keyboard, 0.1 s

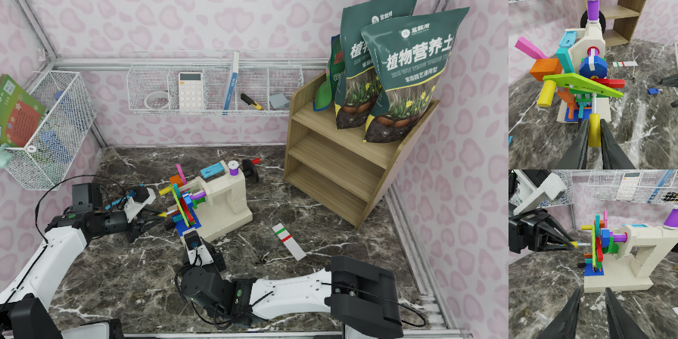R -161 697 332, -45 25 86, 89 1 46, 34. L -270 699 417, 75 50 43, 50 1 -87, 13. Camera 879, -1 77 64, 100 1 0

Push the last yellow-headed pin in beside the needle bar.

L> d2 w1 x13
